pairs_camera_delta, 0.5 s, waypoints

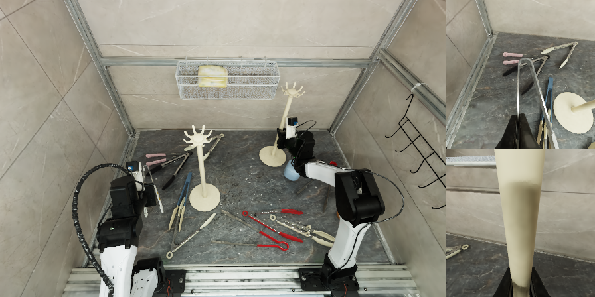R 264 -85 969, -25 -64 72, 97 -19 17, 18. L -270 128 722, -13 -27 95, 99 -11 11, 3. Camera 886, 1 -64 -77

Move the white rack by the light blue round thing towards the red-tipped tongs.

R: position x=+1 y=-25 z=-32 rotation rx=-4.7 ry=+0.9 rz=-0.6 grip=-18 | L: position x=+0 y=+0 z=+0 rotation rx=+0.1 ry=-0.1 rz=+0.1 grip=-3
